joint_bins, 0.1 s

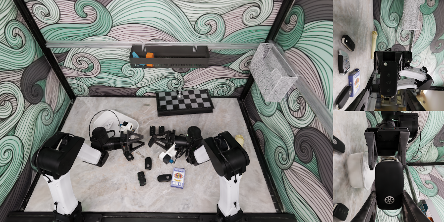R joints 22 114 40 73 -60 -89, 323 -12 153, 13 99 -1, 2 0 100, 33. L joints -15 111 35 74 67 -90, 316 54 150, 13 -99 -1, 2 -1 100, 51. Camera -127 -63 887, 65 0 -76, 1 -100 0

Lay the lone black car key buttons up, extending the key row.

128 128 128 128 128 128 0 126 128 129 127 126 128 141
